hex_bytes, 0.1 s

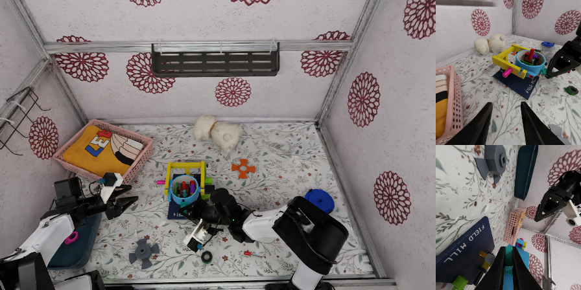R -117 791 374, -89 38 27, -40 -91 -4, 10. L -295 744 417, 75 37 55, 59 0 -80, 45. Camera 900, 0 76 65, 100 0 0

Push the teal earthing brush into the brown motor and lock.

8057F67F17647FC82AFFF8008008008008008007AF
